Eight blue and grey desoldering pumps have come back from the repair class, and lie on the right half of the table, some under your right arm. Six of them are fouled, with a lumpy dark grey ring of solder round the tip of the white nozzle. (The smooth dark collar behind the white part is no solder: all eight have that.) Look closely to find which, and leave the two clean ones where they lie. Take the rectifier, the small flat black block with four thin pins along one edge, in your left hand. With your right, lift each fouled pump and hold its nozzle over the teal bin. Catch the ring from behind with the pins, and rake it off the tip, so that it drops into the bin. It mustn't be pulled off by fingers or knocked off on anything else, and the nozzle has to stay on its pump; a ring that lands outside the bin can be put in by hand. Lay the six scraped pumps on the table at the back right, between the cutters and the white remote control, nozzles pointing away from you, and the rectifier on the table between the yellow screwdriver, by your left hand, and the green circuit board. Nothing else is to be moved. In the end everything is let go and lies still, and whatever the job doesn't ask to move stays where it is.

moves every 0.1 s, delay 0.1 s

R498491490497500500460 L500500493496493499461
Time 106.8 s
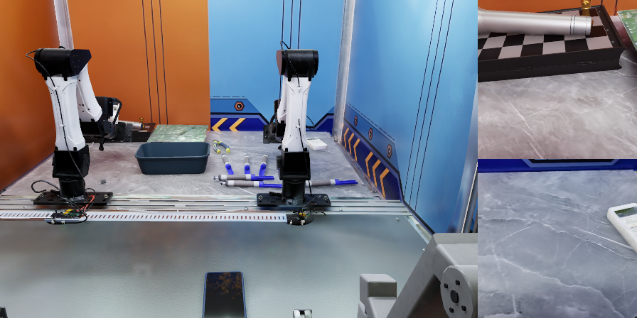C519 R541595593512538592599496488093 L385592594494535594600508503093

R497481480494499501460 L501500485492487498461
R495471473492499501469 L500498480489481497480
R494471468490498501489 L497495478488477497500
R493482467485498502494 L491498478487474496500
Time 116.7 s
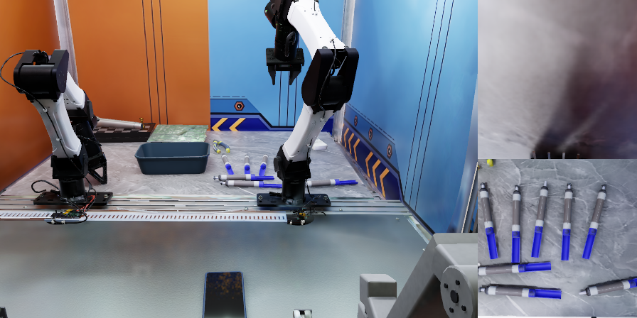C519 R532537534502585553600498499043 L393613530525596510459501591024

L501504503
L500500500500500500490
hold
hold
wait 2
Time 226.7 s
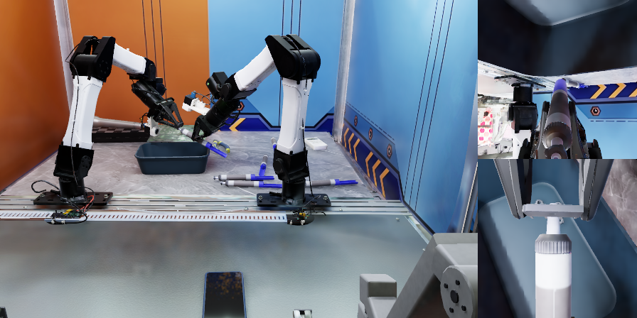C519 R462587561436571530540497592018 L448577565573561468540500592024

R506509495496501496490 L478492510501498506490
R508512494495501495490 L476493511501498507490
R511515492494501494490 L475493511502498508490
R512517492494502494490 L473494512502498508490
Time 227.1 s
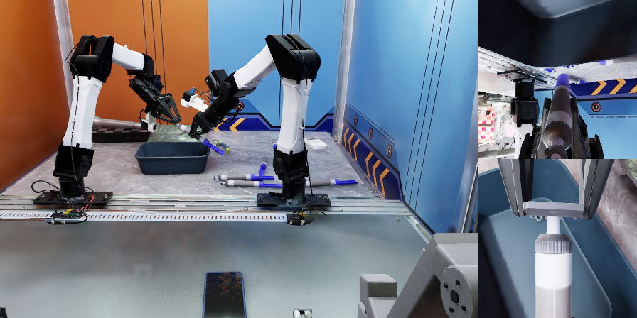C519 R460583562433568532539495592018 L446573566573561468541500591024

R513520490493502493490 L471495513502498509490
R515523489492502492490 L470495514502497510490
R517526488491502491490 L468496514503497511490
R519528487489502490490 L466496515504497511490
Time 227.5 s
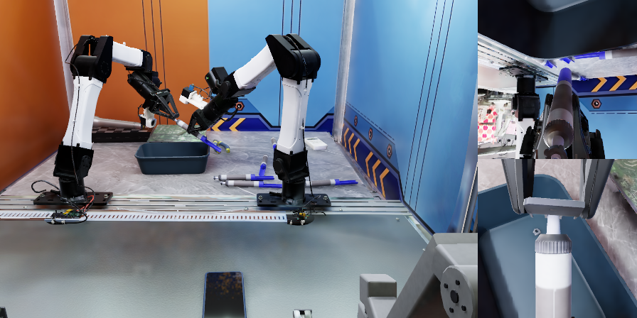C519 R458581563431564534539494592018 L445570567572561467541500591024

R520531485489502489490 L468499514504497511490
R522534484488503488490 L470503514503497511490
R522534484488503488490 L474506512503497510490
R512519493494502493490 L490502503500500505490
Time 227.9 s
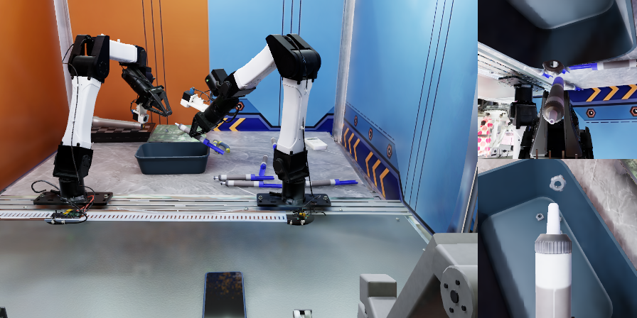C519 R461585561436570530539497592018 L437569571569567472538500593024

R505507500498501498490 L499500498499502503490
R500502502 L502499497
R498500503 L502498497
R497500502 L502498497
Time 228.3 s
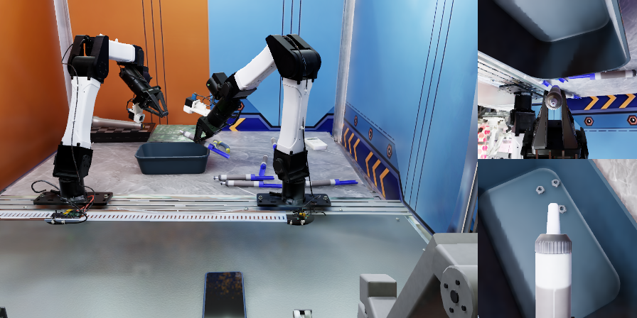C519 R464589559440575528541499591018 L435569571566569472538501592024

R496499502 L501499499
R496499502
R497500501
R498501500
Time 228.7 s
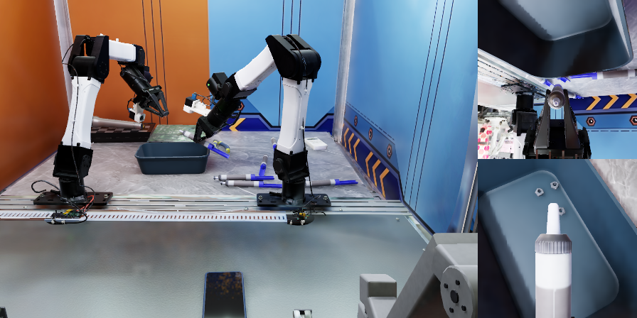C519 R464588560439574529541498591018 L435569571566569471539501592024

R498501500
hold
hold
hold
